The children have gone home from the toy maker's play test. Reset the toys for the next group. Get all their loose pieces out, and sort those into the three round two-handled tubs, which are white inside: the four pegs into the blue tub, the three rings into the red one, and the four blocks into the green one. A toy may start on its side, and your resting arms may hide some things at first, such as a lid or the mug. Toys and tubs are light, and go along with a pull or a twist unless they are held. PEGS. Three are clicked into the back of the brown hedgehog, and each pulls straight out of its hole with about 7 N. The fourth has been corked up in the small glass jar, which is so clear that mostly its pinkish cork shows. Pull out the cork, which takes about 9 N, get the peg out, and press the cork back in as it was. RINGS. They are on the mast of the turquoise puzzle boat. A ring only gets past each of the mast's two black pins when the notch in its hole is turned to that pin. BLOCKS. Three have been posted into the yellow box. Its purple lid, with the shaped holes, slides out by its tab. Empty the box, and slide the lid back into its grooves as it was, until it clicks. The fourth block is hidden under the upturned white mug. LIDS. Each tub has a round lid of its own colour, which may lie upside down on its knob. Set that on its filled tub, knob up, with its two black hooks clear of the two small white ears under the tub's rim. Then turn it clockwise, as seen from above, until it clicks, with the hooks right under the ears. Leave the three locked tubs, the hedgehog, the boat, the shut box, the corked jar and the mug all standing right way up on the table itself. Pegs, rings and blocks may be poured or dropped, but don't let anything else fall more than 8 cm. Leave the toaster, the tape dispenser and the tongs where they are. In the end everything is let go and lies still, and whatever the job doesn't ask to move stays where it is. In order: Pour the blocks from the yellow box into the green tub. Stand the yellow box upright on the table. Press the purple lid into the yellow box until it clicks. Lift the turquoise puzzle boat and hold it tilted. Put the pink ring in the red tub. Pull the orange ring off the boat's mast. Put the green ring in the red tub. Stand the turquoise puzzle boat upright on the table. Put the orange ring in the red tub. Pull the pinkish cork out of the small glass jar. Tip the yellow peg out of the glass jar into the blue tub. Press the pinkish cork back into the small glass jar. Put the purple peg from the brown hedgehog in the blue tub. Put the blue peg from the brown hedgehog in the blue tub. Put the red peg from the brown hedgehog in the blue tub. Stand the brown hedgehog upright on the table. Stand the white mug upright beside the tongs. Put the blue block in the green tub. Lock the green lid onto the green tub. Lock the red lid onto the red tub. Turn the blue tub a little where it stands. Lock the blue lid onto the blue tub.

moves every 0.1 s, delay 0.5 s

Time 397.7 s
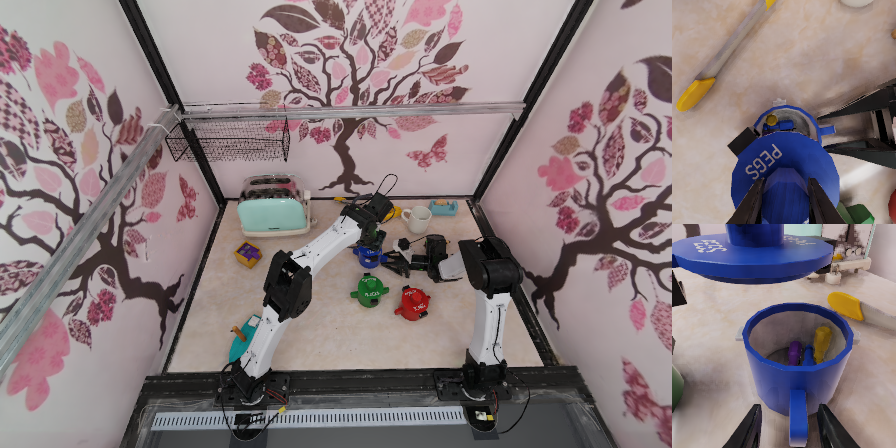C550 R546711386407528522523501597041 L531691386522588542590498456028

hold
R500499500501500500460
R500499500501500500460
R500499499501500500482
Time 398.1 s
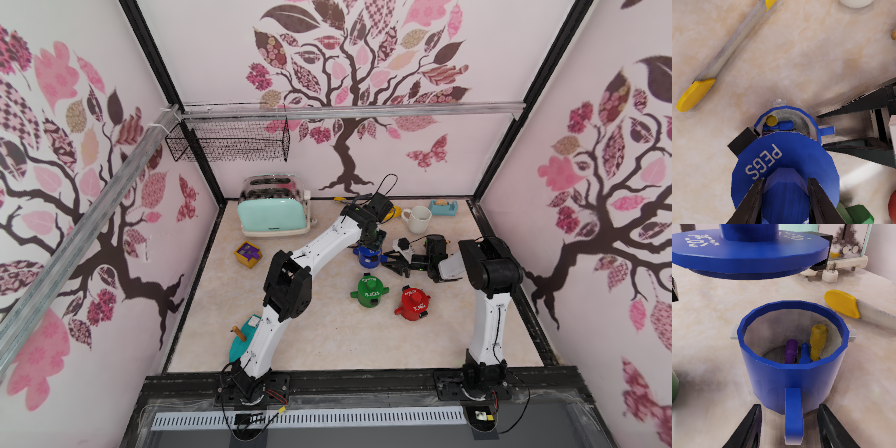C550 R546712386407529523524501597041 L531691387522588542590498456028

R500499499500500500491
R500499499500500500491
R500499499500500500491
hold
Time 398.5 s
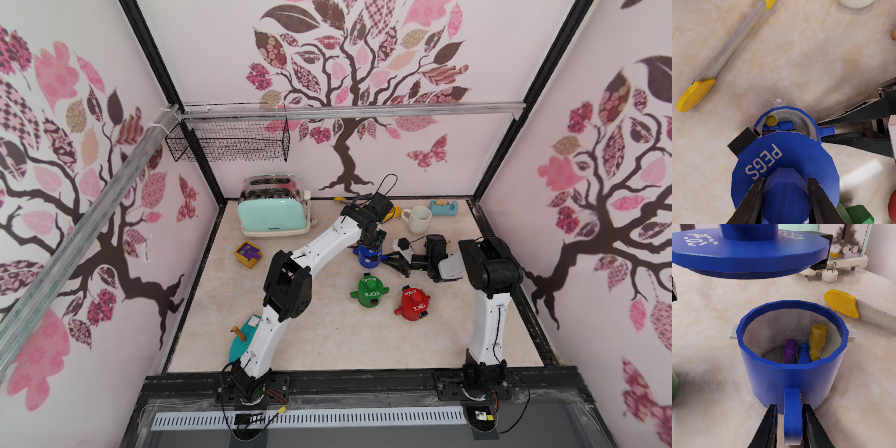C550 R546712386407529523524501597010 L531691387522588542590498456028

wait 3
L503505507501500499490
L507509514
L509513517501499499490
L510519518
L507529515
L503535510
L501529507
